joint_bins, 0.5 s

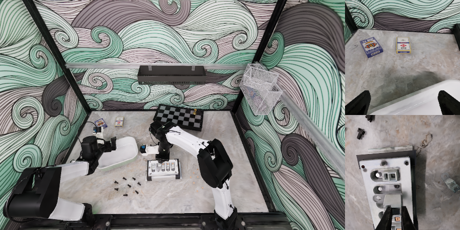R joints 42 115 94 -66 -12 -45, 266 -9 102, -9 20 -98, 99 -3 -10, 13. L joints 1 84 27 31 0 -3, 392 309 114, 90 1 -43, 4 -100 5, 91. Camera -123 -65 854, 69 -1 -72, 0 -100 1

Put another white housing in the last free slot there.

128 128 128 128 128 128 0 128 128 128 128 128 128 255
